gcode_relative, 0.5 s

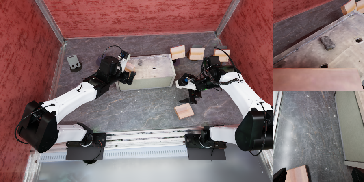R 215 -172 152, 5 69 -72, 99 4 11, 94. L 332 97 180, 71 -45 -54, -53 -85 -1, 95. Camera -138 35 845, 46 2 -89, 1 -100 -1

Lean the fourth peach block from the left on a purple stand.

T1 G91 G1 X-19.5 Y-33.7 Z-39.0 A0.0 B2.6 C1.5 S95.4
T2 G91 G1 X0.5 Y1.0 Z2.8 A4.1 B7.2 C0.3 S95.4
